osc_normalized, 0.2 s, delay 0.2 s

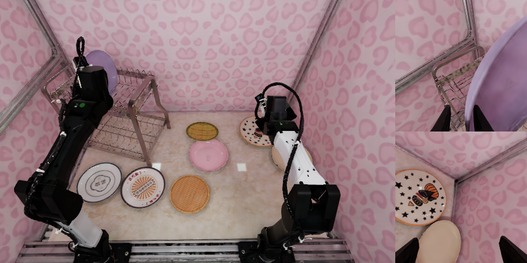R 451 -384 272, 74 -42 -53, 8 -73 68, 94. L 462 369 431, 68 72 -18, 68 -70 -24, 30. Camera -130 -52 873, 64 0 -77, -1 -100 -1

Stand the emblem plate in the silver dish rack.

[0.000, 0.000, 0.000, 0.000, 0.000, 0.000, -1.00, -0.025, -0.021, 0.007, 0.000, 0.000, 0.000, 0.36]
